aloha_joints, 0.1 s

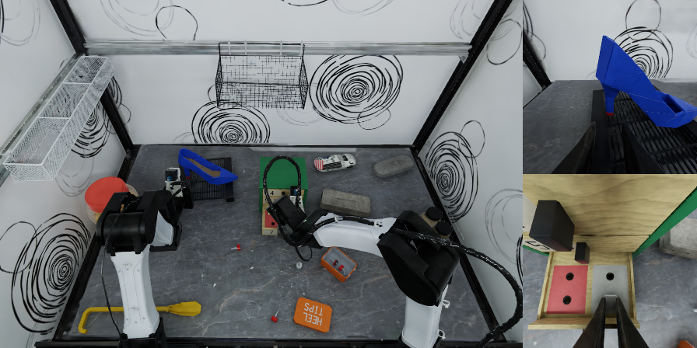R joints 44 110 66 -18 27 39, 363 -47 57, 63 -2 -77, -2 -100 1, 15. L joints 3 127 45 72 5 2, 510 317 70, 98 -4 -17, -4 -100 0, 35. Camera -117 58 861, 64 -1 -76, 0 -100 1
[0.058, 2.211, 0.785, 1.250, 0.093, 0.027, 0.38, 0.774, 1.924, 1.158, -0.306, 0.473, 0.684, 0.16]

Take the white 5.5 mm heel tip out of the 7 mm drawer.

[0.058, 2.211, 0.785, 1.250, 0.093, 0.027, 0.38, 0.775, 1.882, 1.176, -0.344, 0.478, 0.681, 0.08]
